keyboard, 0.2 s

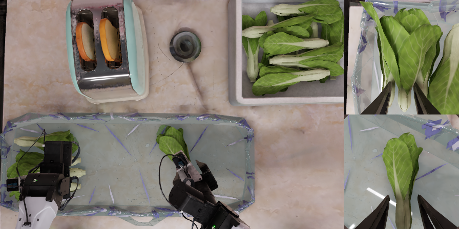R 21 922 -120, -24 85 46, 87 -2 49, 58. L -355 904 -141, -39 92 -6, -8 3 100, 46. Camera 953, -3 100 4, 100 3 0

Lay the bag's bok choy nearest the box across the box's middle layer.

R> d1 f10 w2 k1 l1 L> a1 f7 s4 k1 x1
